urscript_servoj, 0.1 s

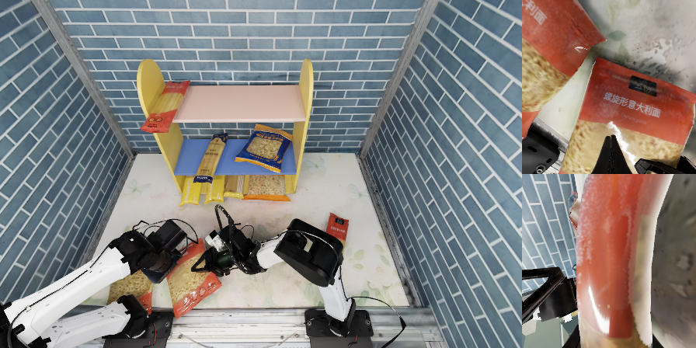R joints 58 114 48 34 -41 73, 148 137 62, -21 89 -40, 1 -41 -91, 35. L joints -40 59 42 -65 -10 -89, 149 220 104, 22 5 -97, 75 -65 14, 0. Camera -123 -65 881, 64 -1 -77, -1 -100 0
servoj([1.0108, 1.9897, 0.8422, 0.5980, -0.7070, 1.2667]) # right
rq_move(159) # right
servoj([-0.6917, 1.0292, 0.7408, -1.1353, -0.1716, -1.5514]) # left
rq_move(255) # left

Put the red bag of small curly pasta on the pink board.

servoj([0.9806, 1.8653, 0.8827, 0.4659, -0.7150, 1.2500]) # right
rq_move(255) # right
servoj([-0.6073, 1.1340, 0.9895, -1.3894, -0.2980, -1.4313]) # left
